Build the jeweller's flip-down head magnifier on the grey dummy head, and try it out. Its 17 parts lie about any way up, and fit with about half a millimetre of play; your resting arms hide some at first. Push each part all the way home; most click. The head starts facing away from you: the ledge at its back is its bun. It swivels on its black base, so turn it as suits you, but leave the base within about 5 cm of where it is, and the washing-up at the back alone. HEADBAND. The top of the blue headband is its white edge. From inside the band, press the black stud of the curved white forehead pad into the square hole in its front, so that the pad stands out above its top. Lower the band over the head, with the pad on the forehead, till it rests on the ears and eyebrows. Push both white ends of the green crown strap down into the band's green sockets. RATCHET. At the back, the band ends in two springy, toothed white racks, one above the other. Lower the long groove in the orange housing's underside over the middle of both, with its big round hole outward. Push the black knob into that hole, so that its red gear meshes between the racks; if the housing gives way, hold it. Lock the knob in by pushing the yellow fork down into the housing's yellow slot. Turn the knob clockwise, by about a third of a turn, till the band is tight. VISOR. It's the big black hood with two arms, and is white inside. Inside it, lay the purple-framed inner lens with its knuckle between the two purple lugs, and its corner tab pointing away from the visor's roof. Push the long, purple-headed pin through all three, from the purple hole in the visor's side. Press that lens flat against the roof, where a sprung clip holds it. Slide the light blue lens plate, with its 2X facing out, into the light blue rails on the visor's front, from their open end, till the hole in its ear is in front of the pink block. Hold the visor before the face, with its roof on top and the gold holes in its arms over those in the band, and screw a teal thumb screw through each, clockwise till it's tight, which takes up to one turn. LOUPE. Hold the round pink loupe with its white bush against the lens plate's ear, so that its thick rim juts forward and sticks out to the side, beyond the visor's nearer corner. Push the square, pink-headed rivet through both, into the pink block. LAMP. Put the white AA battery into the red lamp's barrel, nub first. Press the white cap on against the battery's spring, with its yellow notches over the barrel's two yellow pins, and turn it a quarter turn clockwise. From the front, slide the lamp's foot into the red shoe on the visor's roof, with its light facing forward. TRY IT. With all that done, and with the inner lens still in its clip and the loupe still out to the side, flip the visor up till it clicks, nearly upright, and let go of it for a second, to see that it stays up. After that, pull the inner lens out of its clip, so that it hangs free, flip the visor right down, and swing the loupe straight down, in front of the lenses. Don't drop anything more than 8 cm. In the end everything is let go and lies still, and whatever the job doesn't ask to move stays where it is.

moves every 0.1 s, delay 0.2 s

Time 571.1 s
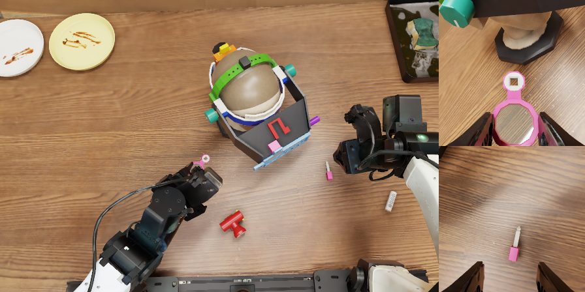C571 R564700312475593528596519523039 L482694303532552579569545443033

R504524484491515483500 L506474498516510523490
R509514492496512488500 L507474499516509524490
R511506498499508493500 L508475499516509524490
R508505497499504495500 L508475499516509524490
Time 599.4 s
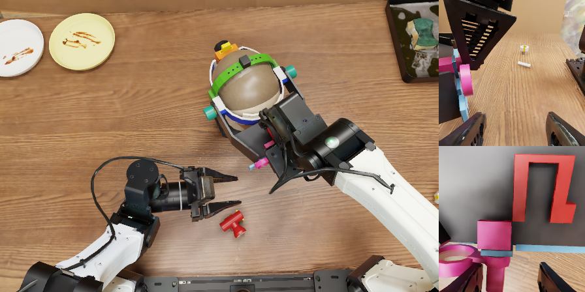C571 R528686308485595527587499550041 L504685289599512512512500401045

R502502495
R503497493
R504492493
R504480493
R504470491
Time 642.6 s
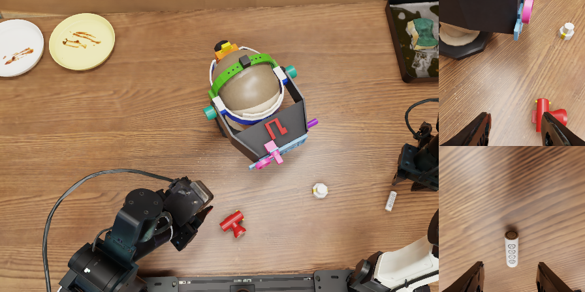C571 R600712297490597477590499456039 L487683283559563550565498424038

L502544482497504504500
L501537486498503503500
L501531487498502503500
L500528488499501503500
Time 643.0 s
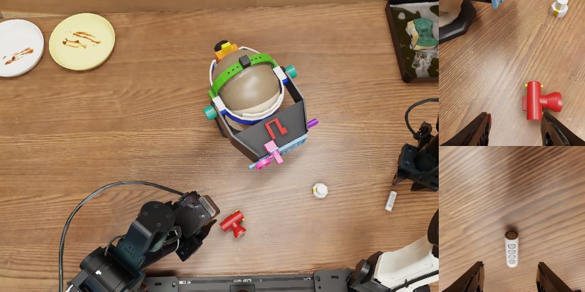C571 R600712297490597477590499456039 L489693278560567545561499421038

L500528488499501503500
L499525491499501502500
L498521493
L498519494499500502500
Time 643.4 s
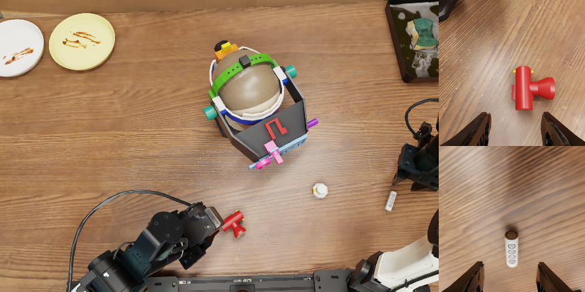C571 R600712297490597477590499456039 L490699274560569542558499419038

L499517494
L499517494499500502500
L498518494
L498517494499501502500
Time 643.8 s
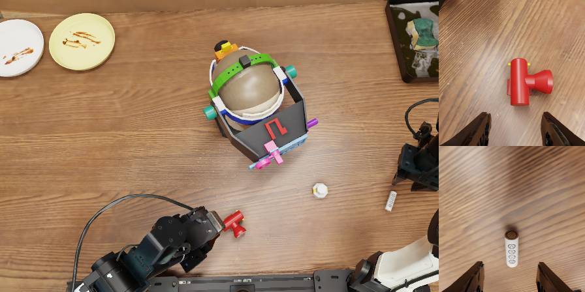C571 R600712297490597477590499456039 L490703273559570540557499418038

L498515495
L498512497
L498511497
L498510497
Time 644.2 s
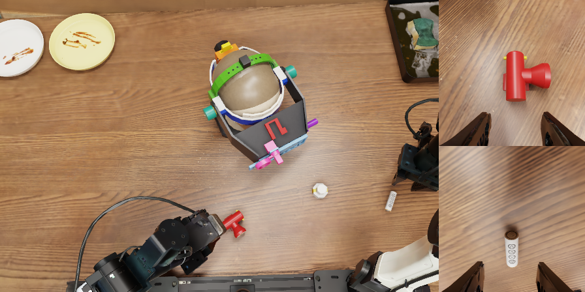C571 R600712297490597477590499456039 L490706271559571539556499417038

L498510497
L498510498
L498508499
L499504500
hold
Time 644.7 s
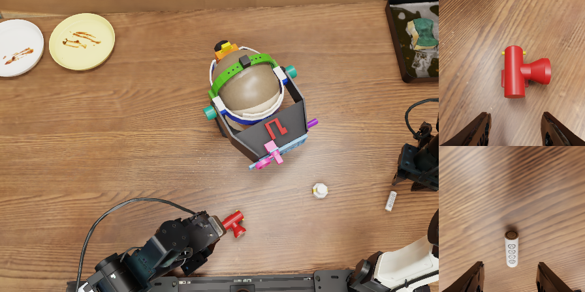C571 R600712297490597477590499456039 L490708271558571539556499417038

hold
hold
L505506503
L509512506
L509518505498499502500
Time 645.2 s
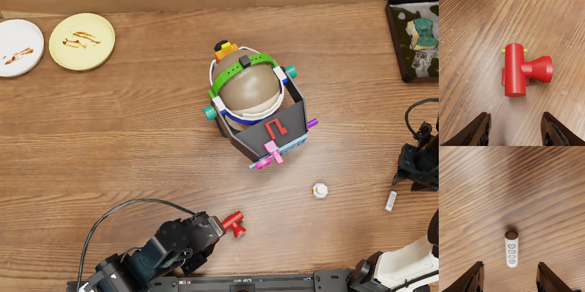C571 R600712297490597477590499456039 L491708271559570540556500417038

L505519502497499503500
L504515502498499503500
L503511503
L503511502
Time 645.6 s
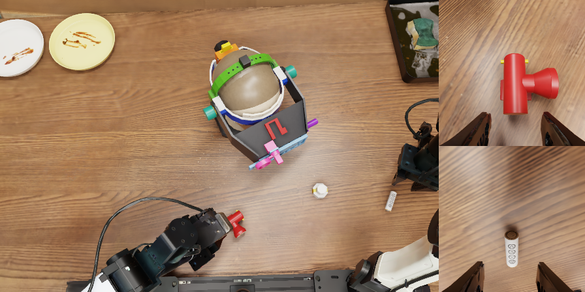C571 R600712297490597477590499456039 L494712274559570540556500417038

L503510502
L503510501
L503509501
L501507500
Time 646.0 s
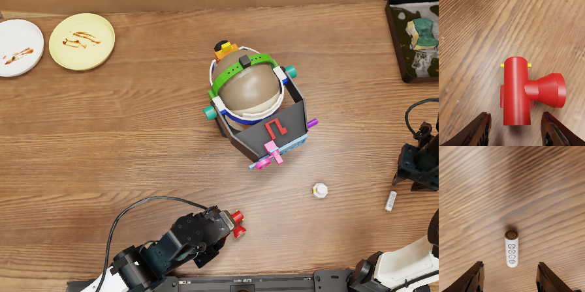C571 R600712297490597477590499456039 L496714275559570540557500418038

L499505499
L499504499
hold
hold
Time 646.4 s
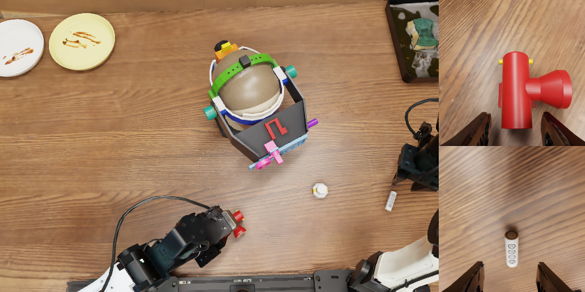C571 R600712297490597477590499456039 L496717275557572539557500418038

L499502499
hold
hold
L500501500500499500462
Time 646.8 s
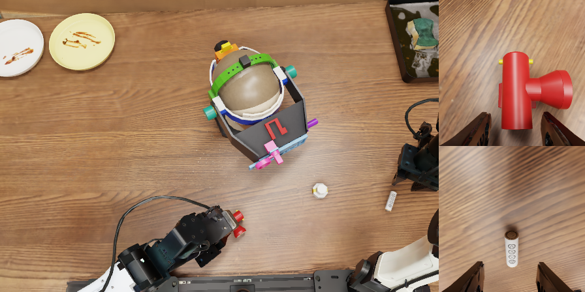C571 R600712297490597477590499456039 L496717275557572539557500418038

L500501500500499500462
L500500500500499500480
L499501500500500500479
L499500500500500500479
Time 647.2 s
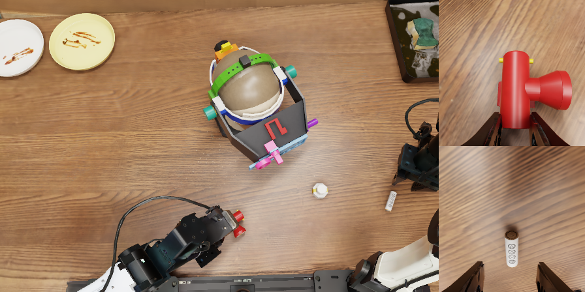C571 R600712297490597477590499456039 L496717275557572540557500418022

hold
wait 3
L499485500501499500490
L498470501502498499490
R500499500500499501500 L502458504504497497490
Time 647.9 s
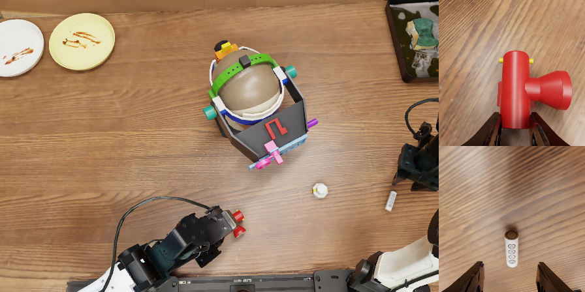C571 R600712297490597477590499456039 L496717275557572540557500418022

L507445512510493490490
L509437517514490485490
L506449515512490487490
L504451516511488487490
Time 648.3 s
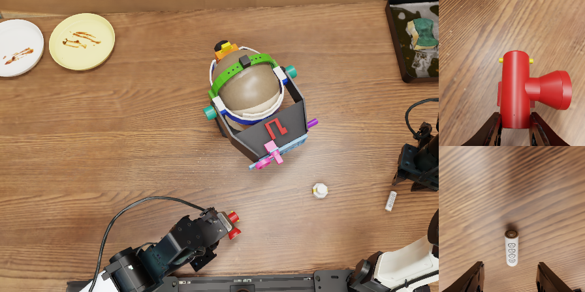C571 R600712297489597477590499456039 L494709274556571543560502420022

L503449518511486486490
L505443521512484482490
L506440524513483480490
L507442525512483479490
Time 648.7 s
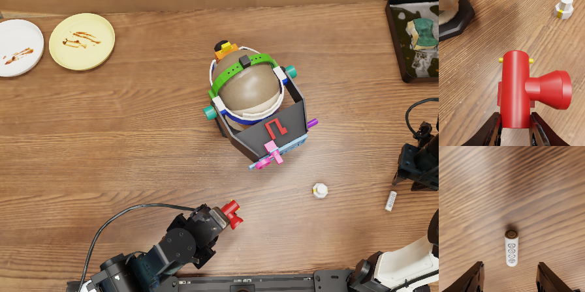C571 R600712297489597477590500457039 L494699277558560554567503425022

L507443525511483478490
L509447526509484478490
L510452526508484479490
L506464518505488486490
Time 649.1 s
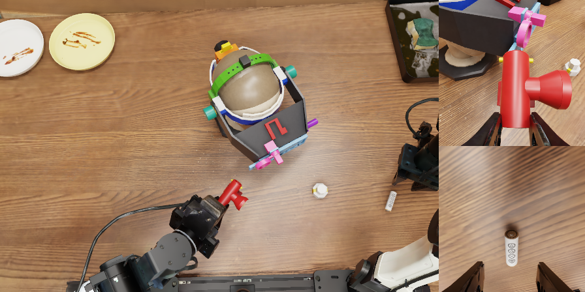C571 R600712297489597477590500457039 L497684284559538571578496438022

L506469517504490487490
L509468518505490485490
L510469518505491485490
L506478513503493490490
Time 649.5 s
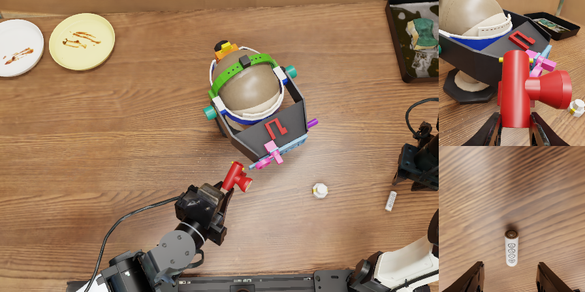C571 R600712297489597477590500457039 L499678290555527579583489446022

L505479512503494491490
L506479512504494490490
L506481512503495490490
L505484512502495492490
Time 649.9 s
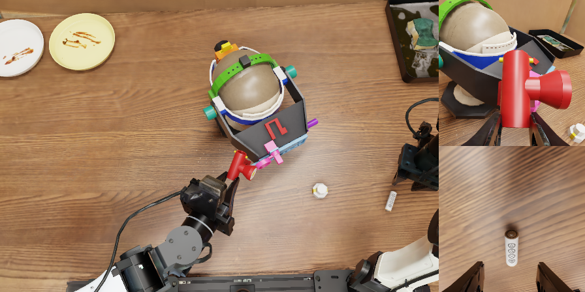C571 R600712297489597477590500457039 L502674294551519584586482452022

L505485511502496492490
L505485511503496492490
L504485511503495492490
L502488510502496494490
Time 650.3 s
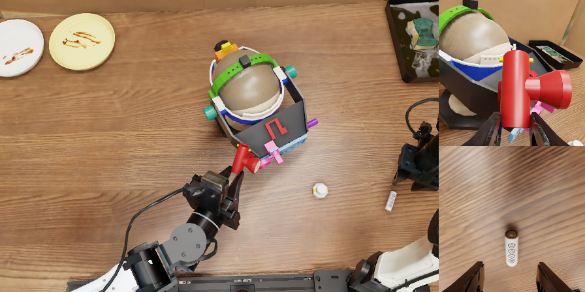C571 R600712297489597477590500457039 L504673297550514586586477454022

L501490507501497496490
L500488506501497496490
L500488505501498496490
L500488505501498496490
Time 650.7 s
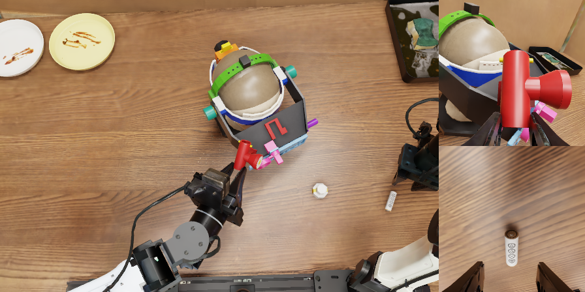C571 R600712297489597477590500457039 L505672298548511587586475455022

L501488505501498497490
L501488504502498497490
L501489503502499497490
L501492502
